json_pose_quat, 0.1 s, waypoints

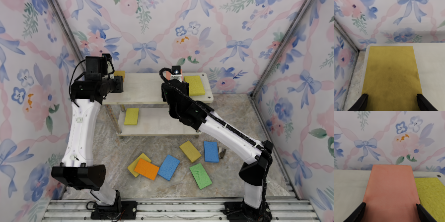R 419 36 406, 98 2 -20, 2 -100 1, 60. L 433 298 396, 81 1 -58, 1 -100 0, 56. Camera -113 69 872, 63 0 -78, 0 -100 0
{"right": {"position": [0.419, 0.036, 0.406], "rotation": [0.002, -0.774, -0.013, -0.634], "gripper": 0.060}, "left": {"position": [0.433, 0.298, 0.396], "rotation": [0.002, -0.890, -0.003, -0.456], "gripper": 0.056}}

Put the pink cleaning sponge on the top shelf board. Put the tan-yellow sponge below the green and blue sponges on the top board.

{"right": {"position": [0.419, 0.035, 0.401], "rotation": [0.001, -0.777, -0.015, -0.630], "gripper": 0.044}, "left": {"position": [0.433, 0.296, 0.395], "rotation": [0.003, -0.891, 0.000, -0.455], "gripper": 0.044}}
